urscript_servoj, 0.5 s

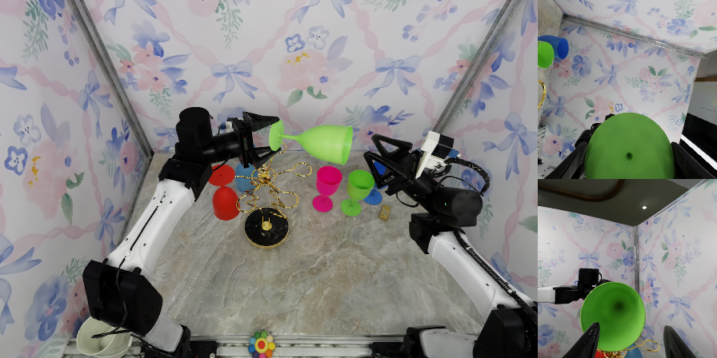R joints 5 73 51 66 -48 38, 320 -153 467, 43 78 46, 89 -46 -6, 59. L joints -16 90 90 -2 52 -101, 393 57 437, 37 -93 -4, 24 6 97, 74. Camera -110 62 902, 62 1 -78, 1 -100 -1
servoj([0.0870, 1.2744, 0.8880, 1.1504, -0.8345, 0.6659]) # right
rq_move(92) # right
servoj([-0.2747, 1.5763, 1.5709, -0.0421, 0.9062, -1.7619]) # left
rq_move(51) # left

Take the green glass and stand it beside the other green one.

servoj([0.1025, 1.2823, 0.8942, 1.1482, -0.8344, 0.6382]) # right
rq_move(90) # right
servoj([-0.2679, 1.5433, 1.5342, -0.0489, 0.9309, -1.7569]) # left
rq_move(79) # left
